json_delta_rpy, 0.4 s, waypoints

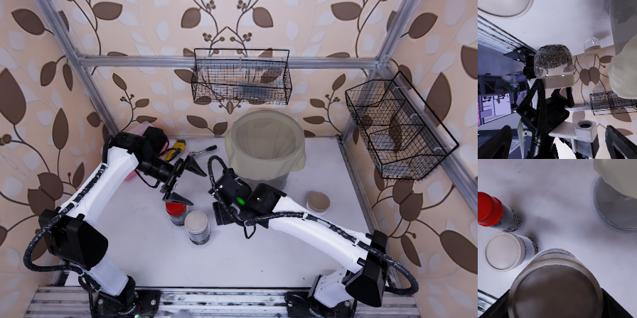R 223 -26 222, 46 25 -85, 33 -94 -10, 77. L 258 79 283, -19 -83 -52, 93 -33 17, 92. Camera -131 -54 895, 64 1 -77, 1 -100 0

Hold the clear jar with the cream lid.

{"right": {"position": {"x": -34.5, "y": -7.9, "z": 54.8}, "rotation": {"roll": 11.0, "pitch": -3.6, "yaw": -3.7}, "grip": 0.71}, "left": {"position": {"x": -36.5, "y": -67.7, "z": -21.8}, "rotation": {"roll": -0.9, "pitch": 7.0, "yaw": -6.2}, "grip": 1.00}}
